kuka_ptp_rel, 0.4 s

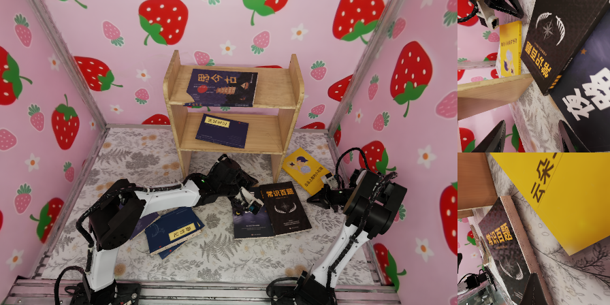R joints -34 123 79 -64 -45 -23, 331 -390 37, 23 71 -67, -22 -63 -74, 0. L joints -51 117 81 -1 7 88, 335 -149 122, 39 -70 -60, -41 45 -79, 55. Camera -120 -62 872, 64 0 -77, 1 -100 1

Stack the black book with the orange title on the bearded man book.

R: PTP_REL {A1 0.12, A2 2.22, A3 -0.98, A4 3.04, A5 -0.10, A6 0.09}
L: PTP_REL {A1 2.32, A2 4.24, A3 -6.75, A4 15.06, A5 17.20, A6 10.96}
L: GRIP(60.1)
